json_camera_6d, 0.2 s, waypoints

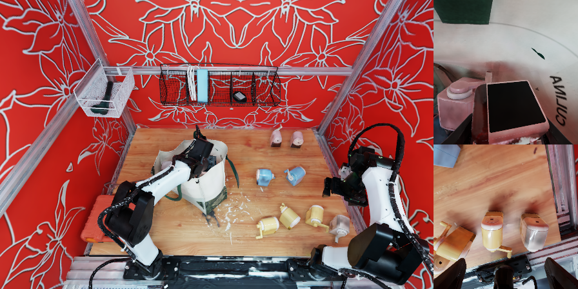R 456 205 755, 3 61 79, 93 27 -24, 87. L -47 84 909, 16 4 99, 99 0 -16, 67. Camera 880, 0 -65 -76
{"right": {"position": [0.456, 0.205, 0.755], "rotation": [0.358, -0.744, 0.565, 0.933, 0.269, -0.238], "gripper": 0.087}, "left": {"position": [-0.047, 0.084, 0.909], "rotation": [0.008, -0.999, 0.038, 0.987, 0.002, -0.162], "gripper": 0.067}}

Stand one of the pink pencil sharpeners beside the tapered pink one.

{"right": {"position": [0.425, 0.184, 0.756], "rotation": [0.399, -0.814, 0.422, 0.916, 0.332, -0.224], "gripper": 0.087}, "left": {"position": [-0.072, 0.054, 0.875], "rotation": [-0.126, -0.992, 0.019, 0.981, -0.127, -0.145], "gripper": 0.026}}
